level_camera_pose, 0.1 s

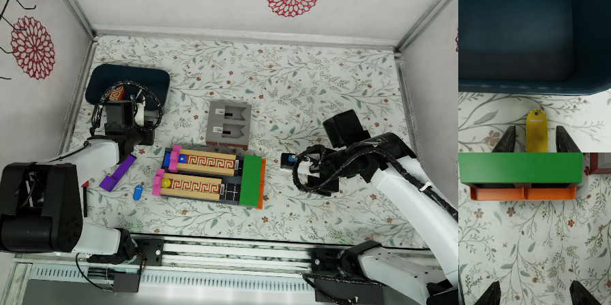R 209 668 174, -33 94 4, 12 0 99, 67. L -253 771 355, 4 82 58, 100 0 -8, 38. Camera 800, 2 94 34, 100 -2 0
R552667294467594504512500599067 L437693339504582558600500492038

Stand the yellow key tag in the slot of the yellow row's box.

R552667294467594504512500599066 L437696338505582558600500492038
